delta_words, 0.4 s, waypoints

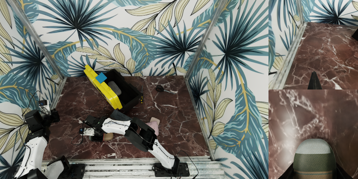R -254 906 280, -38 92 -2, -3 1 100, 57. L -497 744 392, -15 48 86, 98 0 18, 0. Camera 925, 0 80 60, 100 0 0

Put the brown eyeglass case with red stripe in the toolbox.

R right 2 up 34 away 1 cw 1 close 10 L right 0 tipaway 0
